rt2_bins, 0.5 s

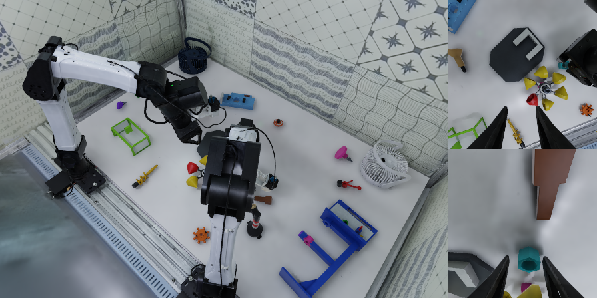R 300 -125 21, 1 2 -100, -94 -35 -1, 48. L 282 39 150, 32 -14 -94, -40 -92 0, 43. Camera -112 -423 856, 46 40 -79, 66 -75 0

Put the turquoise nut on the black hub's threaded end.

0 128 128 127 128 128 128 236 128 128 128 128 128 128 135
